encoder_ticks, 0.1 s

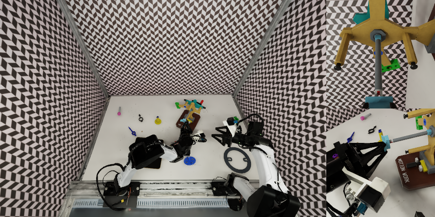R joints -21 57 42 -46 -68 -46, 242 -227 211, 50 79 -35, 78 -59 -20, 56. L joints -65 121 59 61 -57 91, 339 -77 147, 99 -13 -3, -2 1 -100, 19. Camera -120 56 881, 63 1 -78, 0 -100 -2
1811,2693,2530,1526,1278,1520,56,1313,3424,2723,2745,1394,3079,19

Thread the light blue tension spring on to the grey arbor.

1811,2693,2530,1526,1278,1520,56,1331,3459,2779,2724,1416,3083,0
